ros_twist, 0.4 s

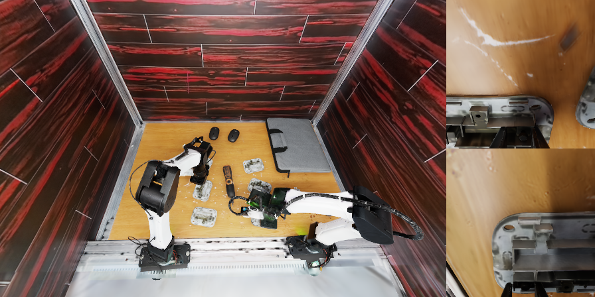R 103 -123 27, 0 1 -100, 97 -25 0, 19. L 311 158 28, -1 0 -100, 94 -33 -1, 18. Camera -109 90 862, 60 -5 -80, -7 -100 1

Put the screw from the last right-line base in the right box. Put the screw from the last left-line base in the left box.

right_twist: {linear: {x: 0.000, y: 0.003, z: 0.000}, angular: {x: 0.00, y: 0.00, z: 0.00}}
right_gripper: {position: 0.019}
left_twist: {linear: {x: -0.001, y: -0.002, z: 0.000}, angular: {x: 0.00, y: 0.00, z: 0.00}}
left_gripper: {position: 0.019}
